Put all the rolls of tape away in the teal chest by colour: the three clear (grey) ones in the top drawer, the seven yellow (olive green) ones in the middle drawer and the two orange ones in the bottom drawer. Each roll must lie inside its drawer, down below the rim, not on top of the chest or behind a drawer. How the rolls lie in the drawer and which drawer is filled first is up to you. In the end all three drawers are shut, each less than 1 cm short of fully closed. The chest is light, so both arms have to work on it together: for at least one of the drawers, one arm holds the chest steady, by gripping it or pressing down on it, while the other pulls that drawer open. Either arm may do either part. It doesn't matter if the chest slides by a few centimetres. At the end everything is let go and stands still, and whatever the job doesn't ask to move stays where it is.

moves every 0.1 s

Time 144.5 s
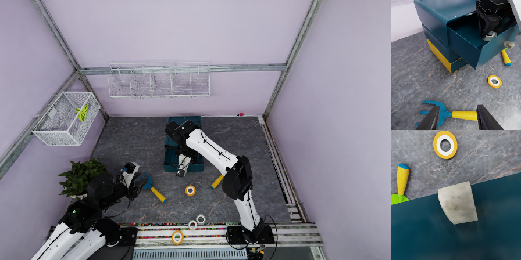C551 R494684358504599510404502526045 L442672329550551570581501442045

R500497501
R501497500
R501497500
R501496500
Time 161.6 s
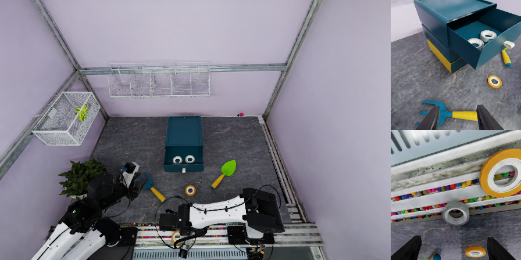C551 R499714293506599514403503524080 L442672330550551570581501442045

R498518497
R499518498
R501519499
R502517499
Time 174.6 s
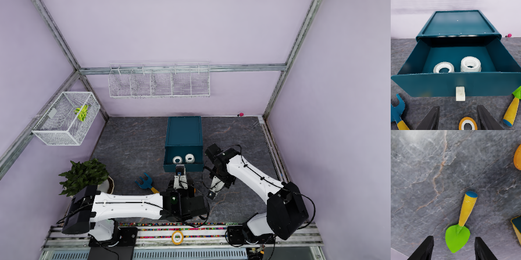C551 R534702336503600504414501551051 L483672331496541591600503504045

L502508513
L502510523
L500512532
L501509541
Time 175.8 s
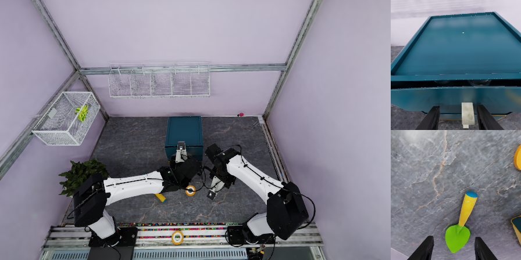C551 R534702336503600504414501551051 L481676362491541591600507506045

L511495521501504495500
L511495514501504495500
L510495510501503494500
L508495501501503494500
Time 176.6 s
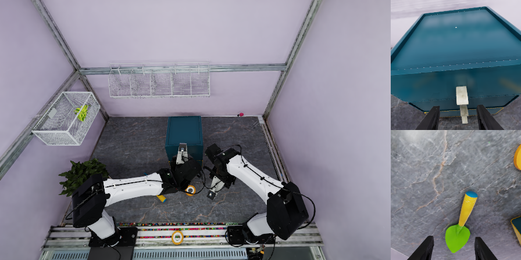C551 R534702336503600504414501551051 L482678360495542591600509501045

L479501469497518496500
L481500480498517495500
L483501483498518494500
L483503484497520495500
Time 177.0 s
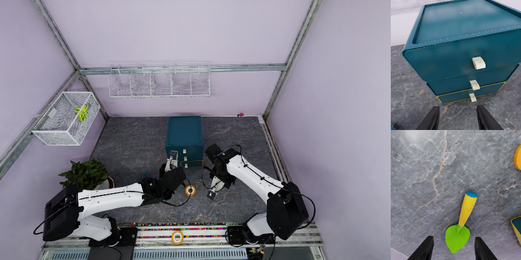C551 R534702336503600504414501551051 L472680350509546589598510485045

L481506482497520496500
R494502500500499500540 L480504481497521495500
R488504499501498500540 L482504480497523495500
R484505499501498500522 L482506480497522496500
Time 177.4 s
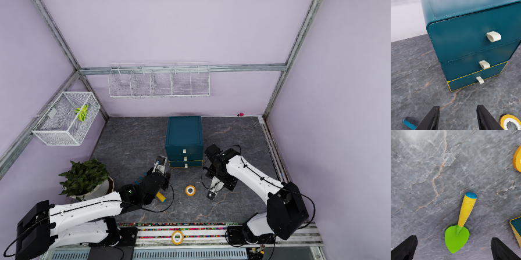C551 R532702335503600504413501550090 L461683344522549584595508470045

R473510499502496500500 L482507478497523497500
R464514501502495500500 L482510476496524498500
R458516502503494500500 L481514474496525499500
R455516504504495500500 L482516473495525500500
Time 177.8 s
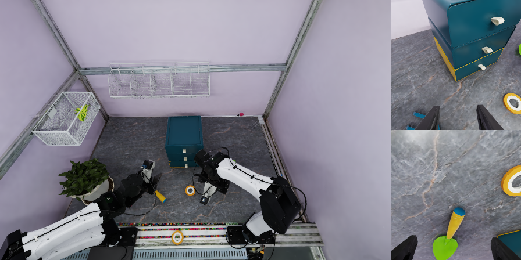C551 R523706332504600503409503542090 L450684340535550579590505457045

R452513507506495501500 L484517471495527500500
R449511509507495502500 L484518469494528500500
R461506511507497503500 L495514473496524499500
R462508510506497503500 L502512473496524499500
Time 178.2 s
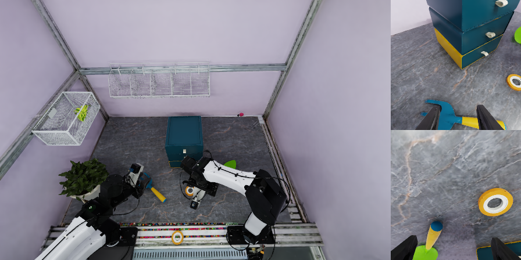C551 R511710331505600505407502536090 L440687335543553573584505446045

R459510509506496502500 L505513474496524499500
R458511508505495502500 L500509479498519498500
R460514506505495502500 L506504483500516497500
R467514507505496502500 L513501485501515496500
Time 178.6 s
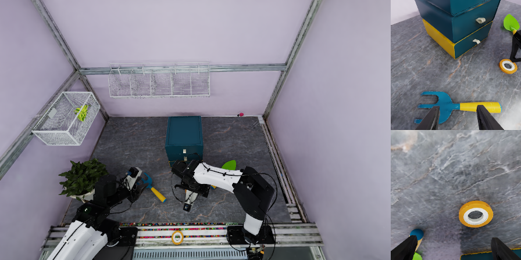C551 R502714331505600507405502530090 L438690332550557565578503438045

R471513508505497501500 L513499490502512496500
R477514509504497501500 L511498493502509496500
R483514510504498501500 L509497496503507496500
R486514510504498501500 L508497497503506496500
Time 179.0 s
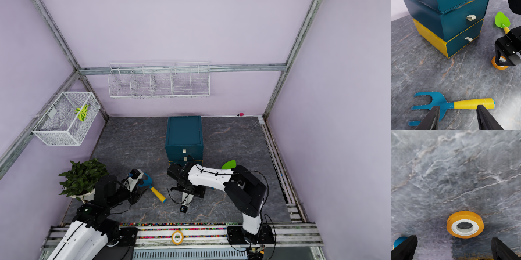C551 R497718332505599509404503527090 L440691330554558562574502433045

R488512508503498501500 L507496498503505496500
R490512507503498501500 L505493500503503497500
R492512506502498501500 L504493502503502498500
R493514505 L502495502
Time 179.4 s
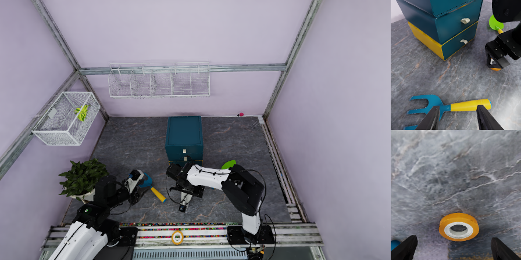C551 R496720333504599510404501527090 L441691329557555561572501431045

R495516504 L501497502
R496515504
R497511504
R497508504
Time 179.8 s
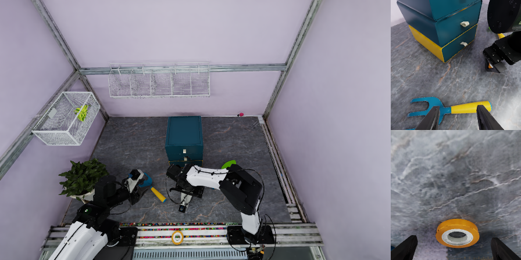C551 R495722333504599510404501527090 L441690329558554561572502430045

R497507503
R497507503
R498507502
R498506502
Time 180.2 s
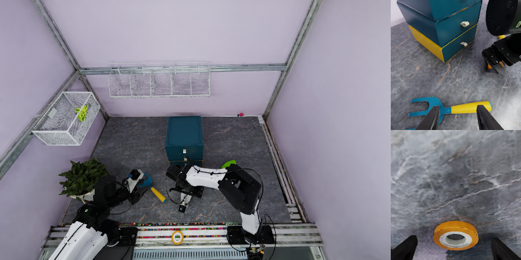C551 R495724334504599511403501526090 L441690329558554561572502430045

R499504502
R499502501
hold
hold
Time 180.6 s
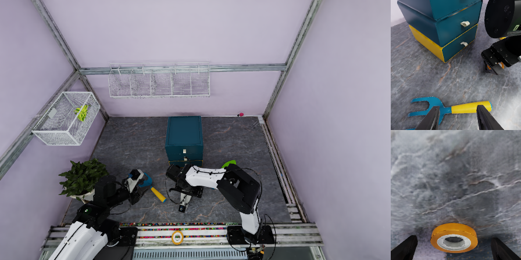C551 R495724334504599511403501526090 L441690330558554561572502431045

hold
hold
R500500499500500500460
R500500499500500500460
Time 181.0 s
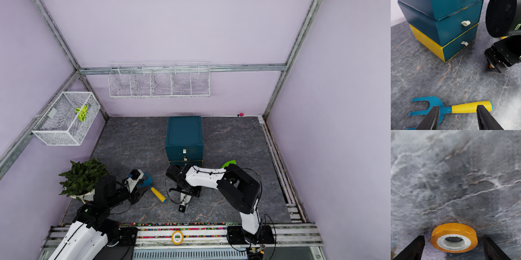C551 R495724334504599511403501526063 L441690330557554562572502431045

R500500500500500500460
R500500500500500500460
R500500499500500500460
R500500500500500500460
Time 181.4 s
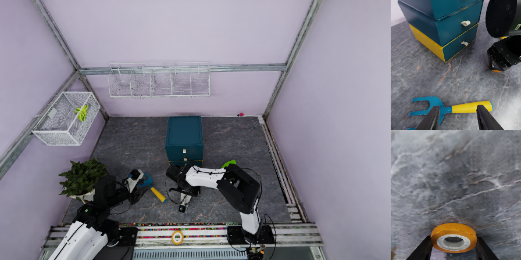C551 R495724334504599511403501526053 L441690330557554562572502431045

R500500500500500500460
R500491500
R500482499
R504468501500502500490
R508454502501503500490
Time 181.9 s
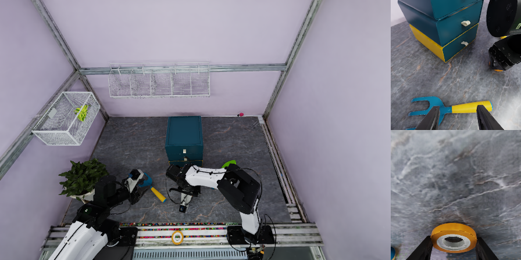C551 R496723334506599510403503525053 L441690330557554562572502431045

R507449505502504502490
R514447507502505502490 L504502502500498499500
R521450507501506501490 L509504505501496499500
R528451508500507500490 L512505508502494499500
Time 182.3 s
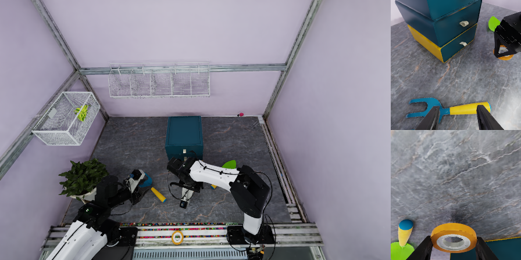C551 R499709335505599511404501529053 L443691329558554561572502430045

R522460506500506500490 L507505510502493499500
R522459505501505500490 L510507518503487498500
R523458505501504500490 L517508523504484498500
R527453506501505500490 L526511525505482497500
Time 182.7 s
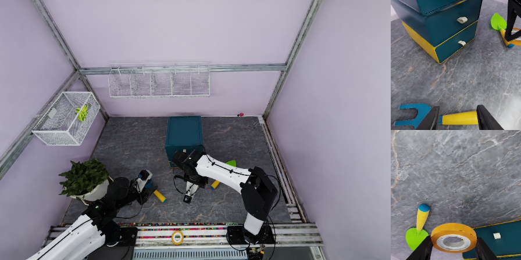C551 R504701337506599511406502533053 L448694331555556562574503433045

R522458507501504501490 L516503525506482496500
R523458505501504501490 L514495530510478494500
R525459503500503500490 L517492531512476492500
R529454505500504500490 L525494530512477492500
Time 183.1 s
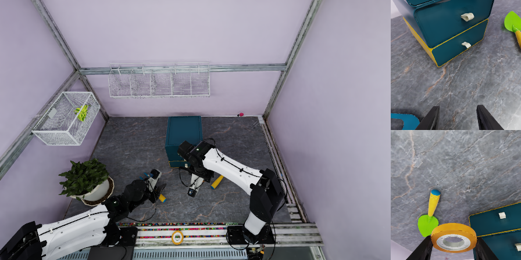C551 R511690340507599511408502539053 L457702335543558569582506444045

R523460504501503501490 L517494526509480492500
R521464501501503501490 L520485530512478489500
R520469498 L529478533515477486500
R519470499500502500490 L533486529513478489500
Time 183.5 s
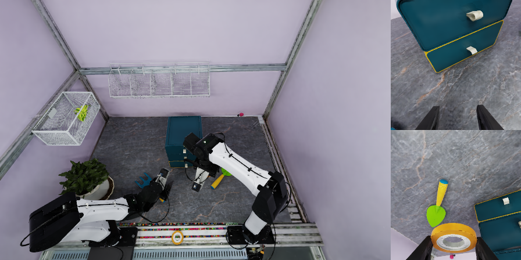C551 R517682342507599510409502542053 L465707341531554578590509458045

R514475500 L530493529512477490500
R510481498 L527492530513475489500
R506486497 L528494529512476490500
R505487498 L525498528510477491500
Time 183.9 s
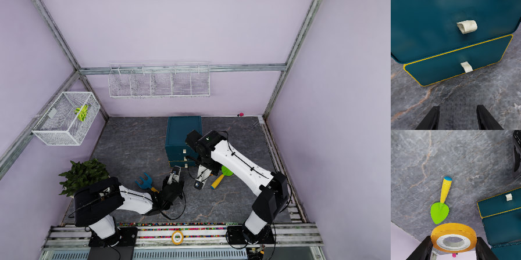C551 R519680342509599509410504542053 L476709348518547587597508476045

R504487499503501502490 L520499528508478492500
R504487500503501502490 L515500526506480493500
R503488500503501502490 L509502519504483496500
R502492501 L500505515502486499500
